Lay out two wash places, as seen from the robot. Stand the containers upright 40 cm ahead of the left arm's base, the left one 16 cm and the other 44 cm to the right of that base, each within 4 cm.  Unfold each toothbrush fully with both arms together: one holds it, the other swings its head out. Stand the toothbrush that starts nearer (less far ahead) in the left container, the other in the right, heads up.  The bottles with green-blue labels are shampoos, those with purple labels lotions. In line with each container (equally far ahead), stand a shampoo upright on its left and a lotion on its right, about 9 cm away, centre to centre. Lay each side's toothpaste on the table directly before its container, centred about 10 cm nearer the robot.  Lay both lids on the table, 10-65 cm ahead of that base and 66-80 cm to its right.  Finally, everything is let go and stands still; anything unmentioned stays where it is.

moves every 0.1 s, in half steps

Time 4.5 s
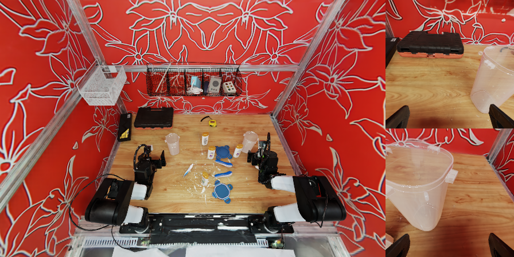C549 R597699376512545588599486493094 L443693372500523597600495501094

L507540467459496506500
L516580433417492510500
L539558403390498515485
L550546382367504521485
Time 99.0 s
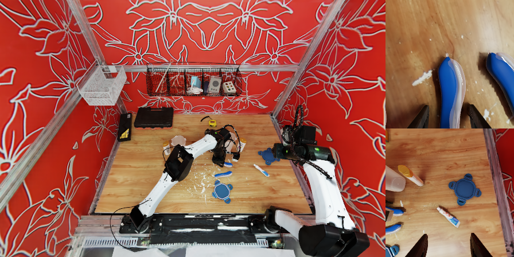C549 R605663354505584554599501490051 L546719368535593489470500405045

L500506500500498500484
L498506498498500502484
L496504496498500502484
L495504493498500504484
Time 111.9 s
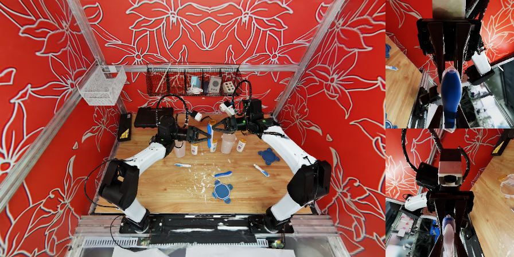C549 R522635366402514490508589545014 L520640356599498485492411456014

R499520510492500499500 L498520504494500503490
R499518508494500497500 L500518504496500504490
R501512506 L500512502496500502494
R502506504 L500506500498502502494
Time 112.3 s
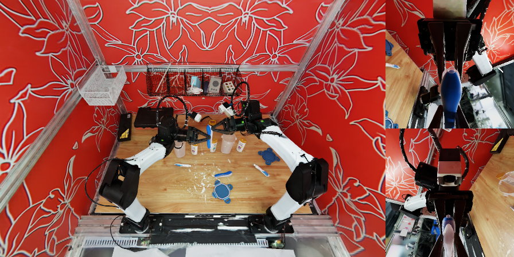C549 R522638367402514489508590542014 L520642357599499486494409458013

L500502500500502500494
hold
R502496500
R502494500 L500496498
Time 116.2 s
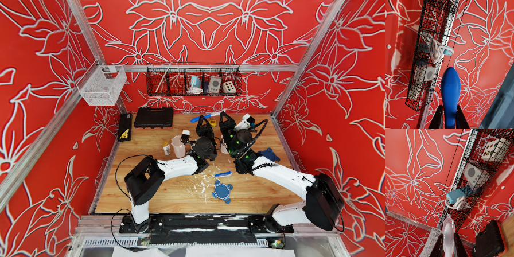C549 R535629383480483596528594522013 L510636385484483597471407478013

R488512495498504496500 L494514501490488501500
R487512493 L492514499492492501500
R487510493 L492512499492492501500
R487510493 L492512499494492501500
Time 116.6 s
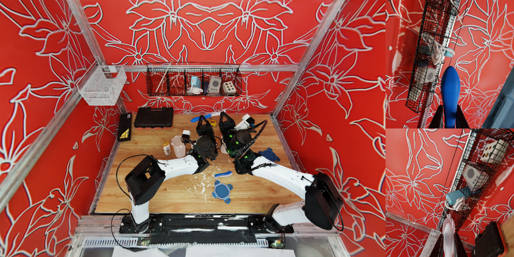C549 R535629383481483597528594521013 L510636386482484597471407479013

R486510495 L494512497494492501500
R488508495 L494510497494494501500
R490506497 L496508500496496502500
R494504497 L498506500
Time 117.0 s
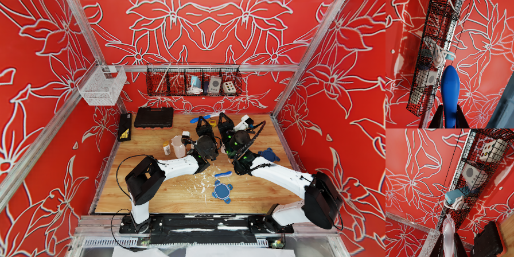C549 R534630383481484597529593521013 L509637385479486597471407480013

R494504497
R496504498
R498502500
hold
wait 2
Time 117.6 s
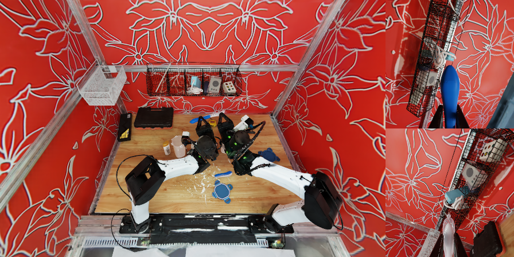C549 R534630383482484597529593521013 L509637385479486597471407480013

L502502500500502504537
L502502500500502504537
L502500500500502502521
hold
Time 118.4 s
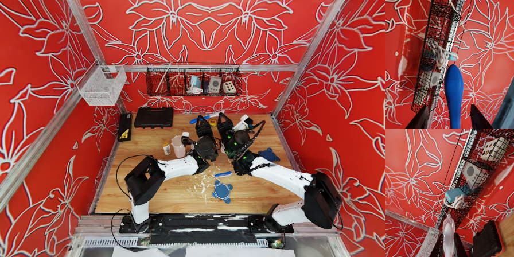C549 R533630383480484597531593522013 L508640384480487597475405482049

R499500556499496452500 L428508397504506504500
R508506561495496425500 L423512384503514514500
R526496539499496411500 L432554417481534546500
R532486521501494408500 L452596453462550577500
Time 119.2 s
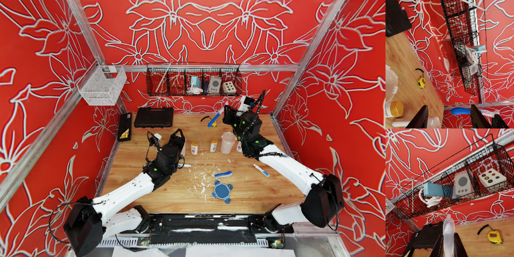C549 R543628395470504595585546525013 L479649371512517598533406513049

R542514498504480412500 L403520442419566589500
R545524494506478414500 L399520400420568579500
R543538494505480426500 L403548386424566579500
R539548496504482436500 L398568394432562584500
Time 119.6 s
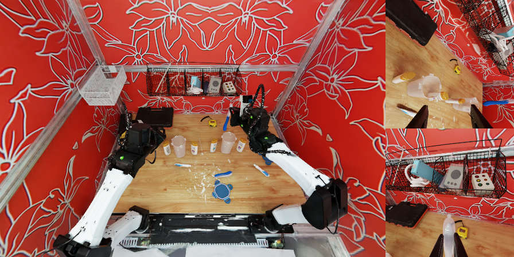C549 R550632396466517592594510533013 L458645364519553582569433528049

R524550498500490462500 L391586419443558593500
R516548502498496482500 L383586440456556598500
R510526503498500496500 L378582456465554595500
R508508503 L375572466471552592500
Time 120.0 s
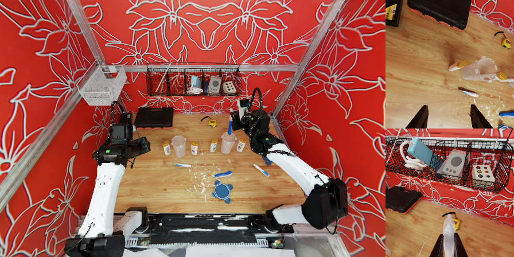C549 R551639396464523591593500537013 L438658356506578563595476522049

R510498505 L401558480478536566500
R510498505 L425550489484520545500
R510498505502504502500 L456530496491510527500
R510498505502504502500 L472512499498504518500
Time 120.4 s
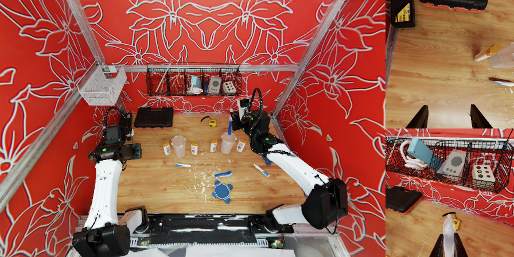C549 R551639396464523591593500537013 L428665354497584555599497511049

R510498505 L484500502501502512500
R506498505 L485498505503498508500
L485498505503496506500
L485498505503496506500
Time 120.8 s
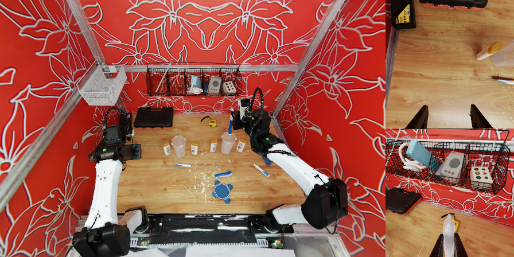C549 R552638396465522591593500536013 L427665354496584555600499509049

L487498505504496504500
R500504500 L492496503
L496496504
L498496502
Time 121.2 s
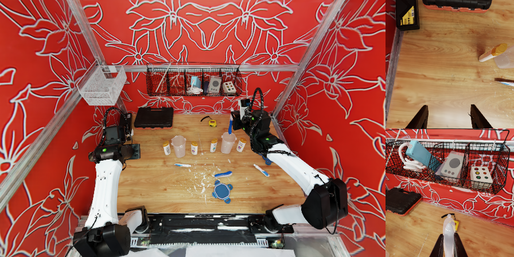C549 R552638396465522591593500536013 L426665354494583555599501510049

hold
hold
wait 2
R500518502502500500500
R500534504
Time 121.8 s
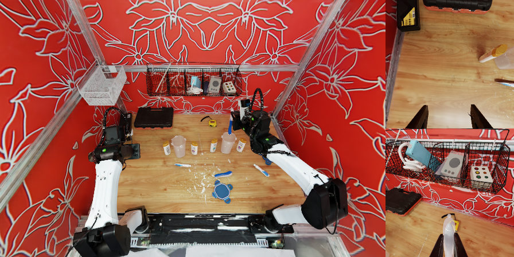C549 R552640396465522591593500536013 L426665354493583556599501511049

R500562504506500503500
R498572504510500503500
R498578504512500505500
R497574506514500505500
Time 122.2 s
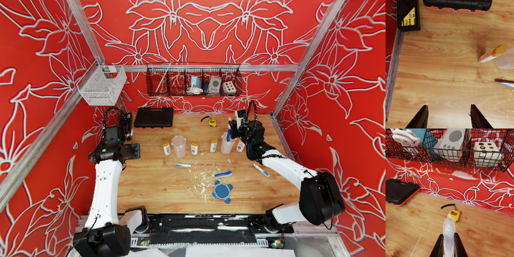C549 R552657396465525590593501536013 L426665354493583556599501511049

R497566506516500506500
R497564506516500506500
R500554504512500503500
R500546504510500503500
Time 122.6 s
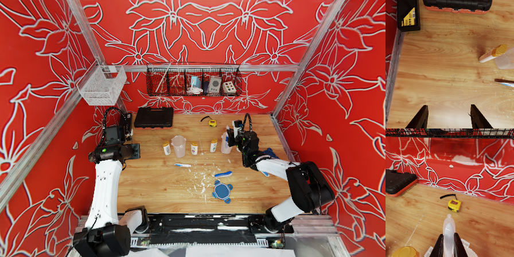C549 R552674396465525590593501536013 L426665354493583556599501511049

R500520504510500503500
R500504504508500503500
R500490504508500503500
R500486504506500503500
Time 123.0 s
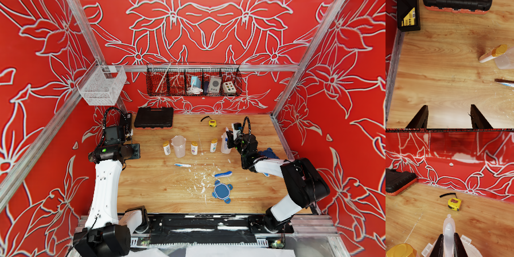C549 R552677396465523591593501536013 L426665354493583556599501511049

R500492502
R500496502
R500496502502500500522
R500498502502500500522
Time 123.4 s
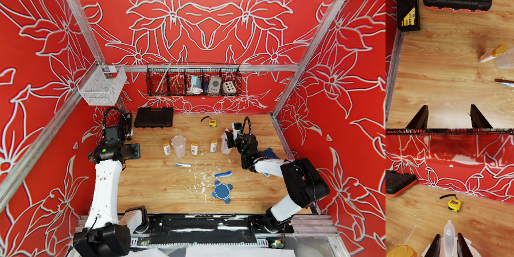C549 R552676396465522591593501536027 L426665354493583556599501511049

R500498502500500500514
hold
hold
hold
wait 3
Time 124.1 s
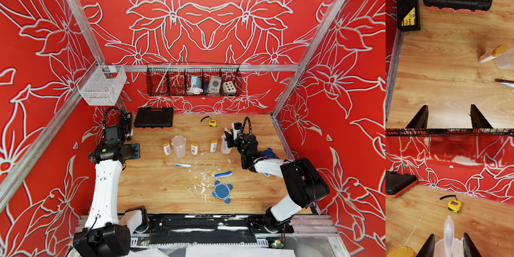C549 R552676396465521591593501536034 L426665354493583556599501511049

hold
hold
hold
hold
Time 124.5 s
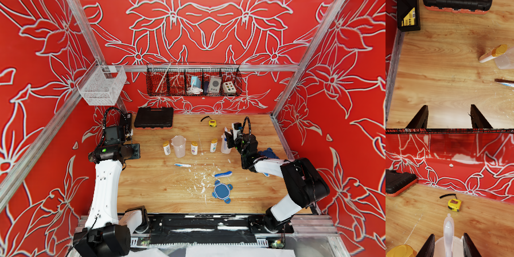C549 R552676396465523591593501536034 L426665354493583556599501511049

R500496502
R500496500
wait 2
R508468475504500500500
R517440447
R517444425498498498500
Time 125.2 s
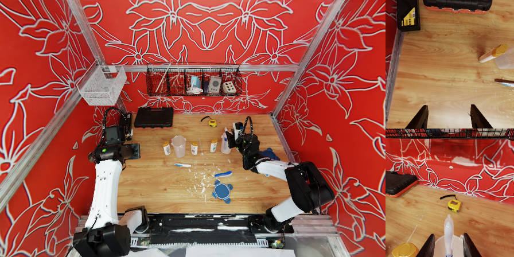C549 R554671393465521591593501536034 L426665354493583556599501511049

R514466415489496493500
R482536412458486478500
R453594409431478463500
R425618380409464447500
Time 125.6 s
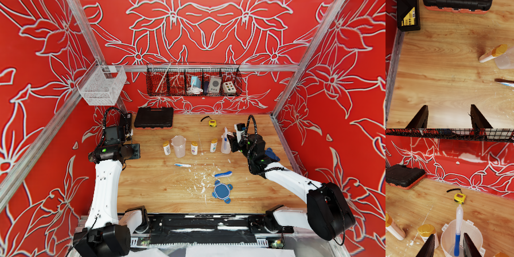C549 R550668382461536585591500542034 L426665354493583556599501511049

R420614352398456434500
R438582327404452430500
R460564309411450427500
R489556306421450426500
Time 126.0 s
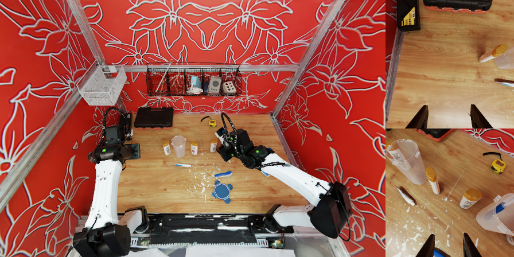C549 R534672362458574553576498565034 L426665354493583556599501511049

R505548308429450427500
R513562326440452432500
R513576345450452437500
R523604364459456442500
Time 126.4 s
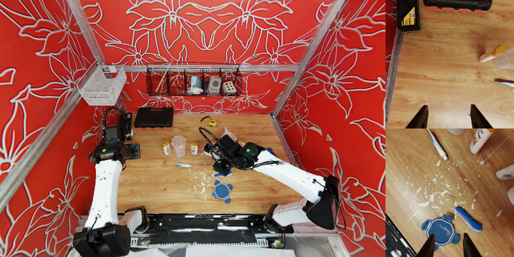C549 R529678339472594521557498582034 L426665354493583556599501511049

R526618378465458448500
R541626387471462451500
R553632391473464451500
R553616409478470460500
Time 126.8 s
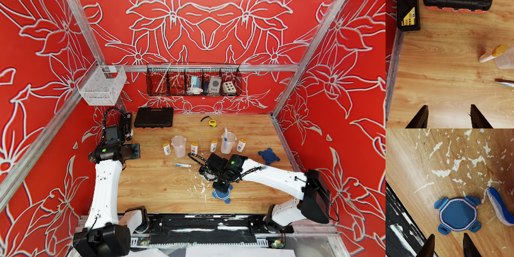C549 R532697322493600502540501592034 L426665354493583556599501511049

R547598430485476468500
R528564462492486483500
R514540483497490492500
R509522493500494496500
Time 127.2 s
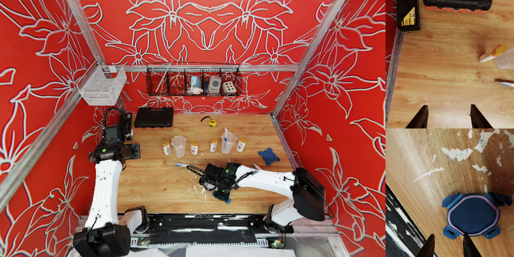C549 R534706317499600499535502594034 L426665354493583556599501511049

R511516491499494494500
R517516488497494492500
R521514486497494490500
R522514484497494490500
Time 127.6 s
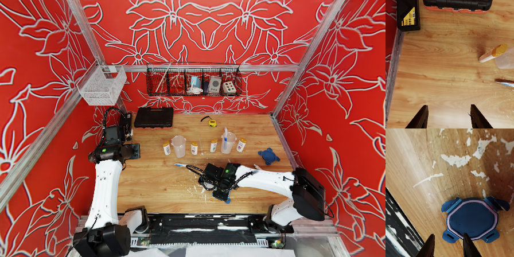C549 R533706318497600500535501594034 L426665354493583556599501511049

R524514484497494490500
R519510486497494490500
R515506489497496494500
R511502493
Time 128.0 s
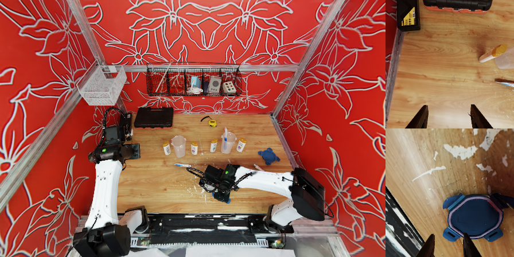C549 R535708317500600499533501594034 L426665354493583556599501511049

R509502495
R504500496
hold
hold
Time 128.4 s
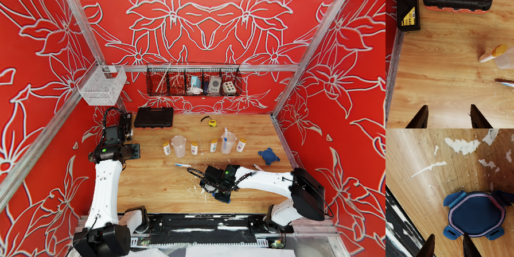C549 R536708316502600498533502594034 L426665354493583556599501511049

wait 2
R498518504500498500500
R497536508502496502500
R497550508
R493552509
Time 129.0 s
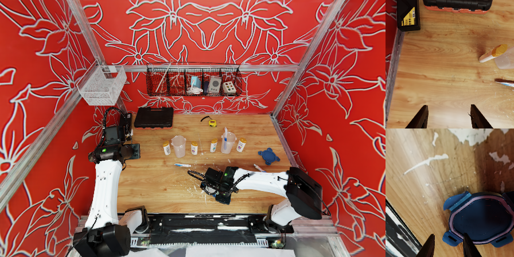C549 R538713315504600497531502595034 L426665354493583556599501511049

R487536513504500504500
R485524515503502506500
R485510515503502506500
R489506511503502506500
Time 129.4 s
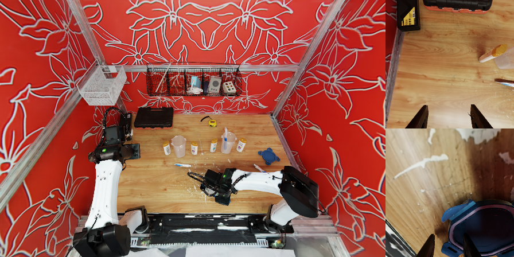C549 R537716315504600496531502595034 L426665354493583556599501511049

R489506509504502504494
R491506509504502504494
R491506509502502504489
R491506509502502504489
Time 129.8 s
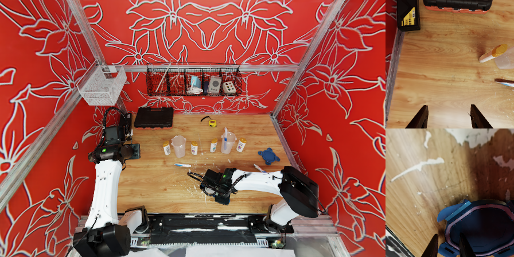C549 R537716316504600499531500595024 L426665354493583556599501511049

R493506505500502504489
R494506501500502502489
R498504500498500502490
R498504500498500502491
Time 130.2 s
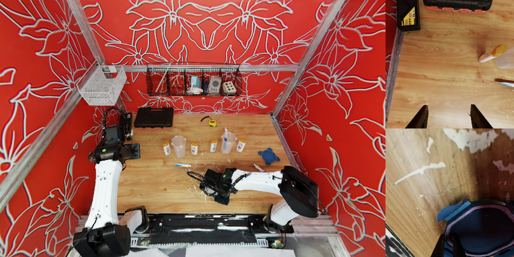C549 R536716316502600498531501595011 L426665354493583556599501511049

R500506502500500500494
R500506502500500500495
R500506504500502500495
R500506504502502500504
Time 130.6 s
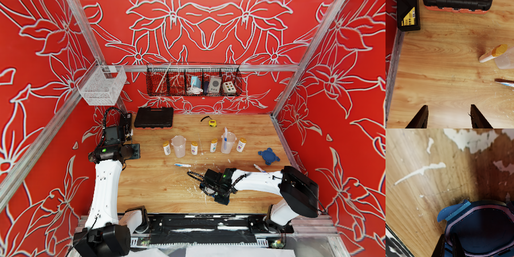C549 R536716316502600498531501595010 L426665354493583556599501511049

R500506504
R502506504
R500506504
R500506502
R500506502
R502506502
R502506504
R503480510502504502500
R507454515504508504500
R537426538504524502500
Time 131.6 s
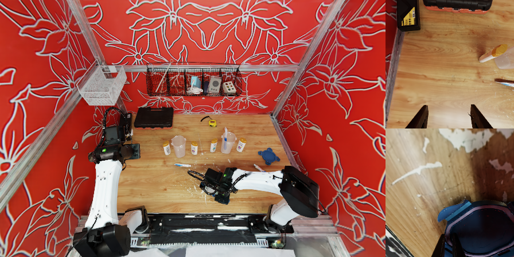C549 R537715317502600498533502594010 L426665354493583556599501511049

R563402558502538502500
R599390578502556502500
R625396578500566498500
R649414563500568496500
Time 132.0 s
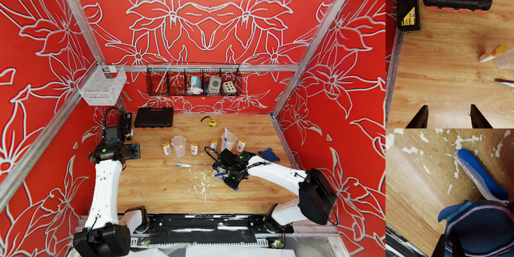C549 R552702332498600500562501578010 L426665354493583556599501511049

R658428547500566498500
R666450524500560498500
R670466508500556498500
R669492482498546496500
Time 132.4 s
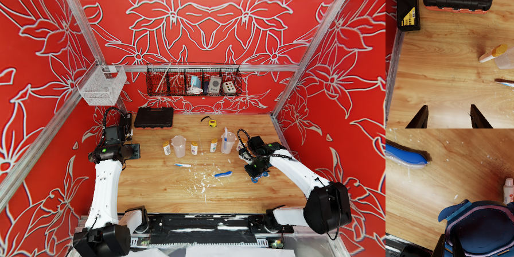C549 R581696339498600502588501547010 L426665354493583556599501511049

R665512460496538496500
R650536444498528496500
R638550445505520494500
R603564450504512496500
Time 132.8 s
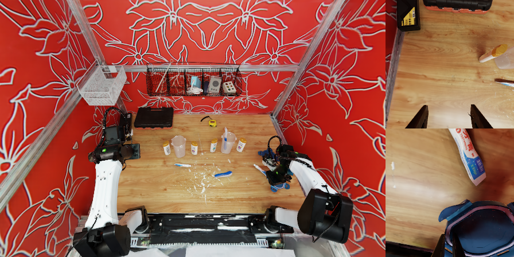C549 R606705329498600497597502522010 L426665354493583556599501511049

R578570457504508496500
R542558478504500496500
R521548492504498496500
R509528507504496496500
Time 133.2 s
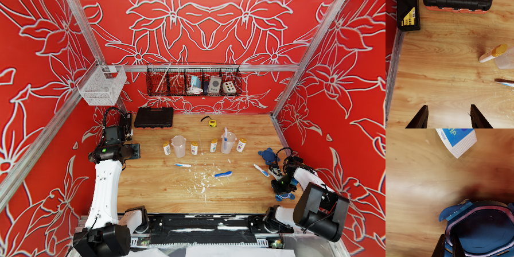C549 R613716323498600496598503518010 L426665354493583556599501511049

R505514509504498496500
R505502509
R504502504
R504500504
R504500504
R504500504502500496515
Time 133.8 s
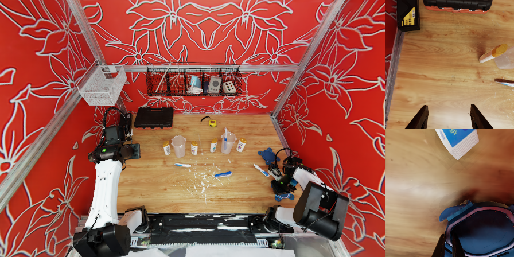C549 R613716323498600496598503518012 L426665354493583556599501511049

R504500504502500496515
R504500504502500496510
R508502505
R506502503
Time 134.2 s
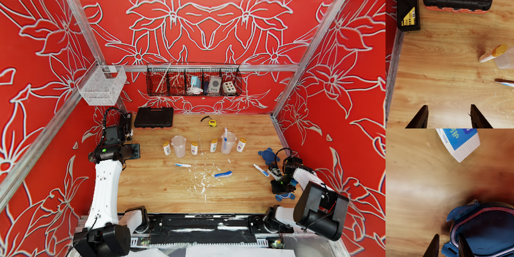C549 R612716323497600497598503519024 L426665354493583556599501511049

R506500503
R506502503
R506502503
R504502502
R504502500
R504500500
R504500500
R504500500
R504500500
R505464507505502494500 L536504526490518501500
R505428511507504493500 L572508549482536502500
R510384543521512490500 L617512576475554506500
R510354567533520487500 L641516582475562508500
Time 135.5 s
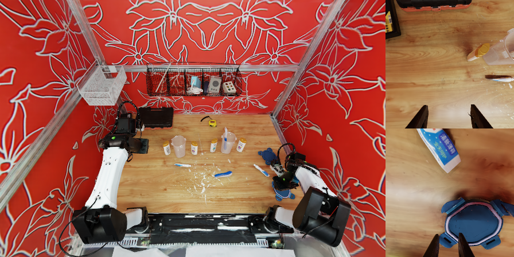C549 R614706329502600505599497517024 L438666363503587548600501491049

R498346588547530490500 L652518569477562510500
R485348595553536497500 L651522559479560512500
R469352595560538506500 L653528539481558512500
R461348597565536512500 L656532527483556514500
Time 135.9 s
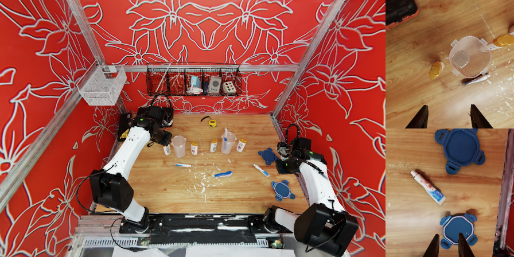C549 R613685344508595531600491502024 L465670374514592537591503459049

R454348578563532516500 L658534509485556515500
R454346564559526518500 L661534497485554515500
R462376543545518516500 L659536481487554515500
R471408525531512513500 L656538469489552515500
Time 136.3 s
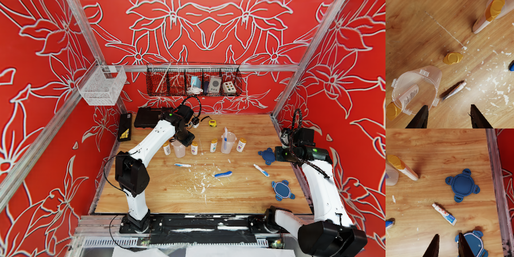C549 R606667353506585552600499491024 L494674375519595527574504433049

R485452509513506507500 L649542452488552517500
R494476501504502502500 L646544442490550517500
R496484500 L641552429490550517500
R496482500 L634558419490548519500
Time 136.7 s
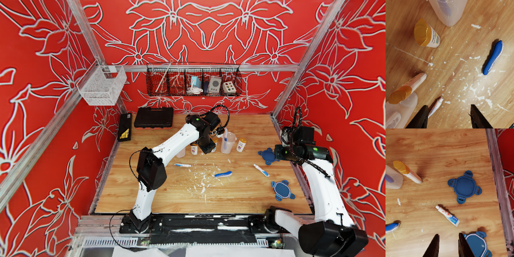C549 R605666354505585552600501490024 L520679366520596518553505415049

R498476502506500499500 L621572411488546521500
R498474502508500499500 L609584410488544523500
R498474502508500499500 L582606418485536527500
R498474502508500499500 L561620430485530529500
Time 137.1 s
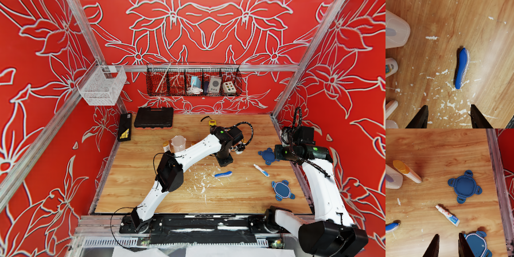C549 R605666354505585552600501490024 L541692353515598510532504405049

R498476502508500499500 L527626452485518529500
R498480500506500499500 L505624472485510527500
R498488498 L493590491488504523500
R498492498 L494564499490502521500
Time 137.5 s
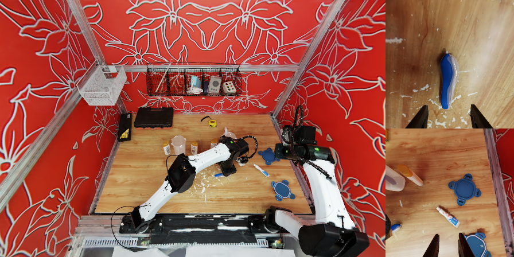C549 R605663354505584554600500491024 L544708348505600503526501404049

L496536500492502515500
L490518495495502512500
L481514490495502512500
L483514490495502512500
